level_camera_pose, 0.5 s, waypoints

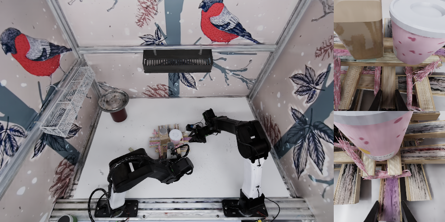R 136 869 486, -70 71 -3, -1 3 100, 31. L 12 866 392, -7 51 86, 99 -3 10, 19. Camera 895, -1 77 63, 100 1 0
R534717372430571497499503600031 L503716348493551586599497510019

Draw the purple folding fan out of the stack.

R538717372431572495498505600029 L503717348493551586599497510017
